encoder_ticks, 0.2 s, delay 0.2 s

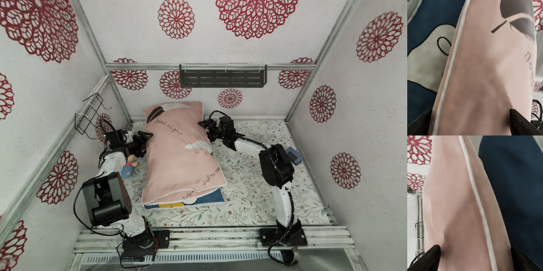R joints 28 127 93 13 -23 80, 522 51 170, 58 75 -31, -15 -28 -95, 75. L joints 20 91 60 -12 44 -48, 421 335 182, 73 -48 -48, 30 -39 87, 82. Camera -135 61 882, 65 -2 -76, -2 -100 1
2369,3492,3109,2195,1783,2954,75,2279,3084,2734,1907,2554,1506,82

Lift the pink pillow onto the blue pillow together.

2369,3493,3106,2201,1780,2954,92,2282,3085,2733,1904,2559,1510,92
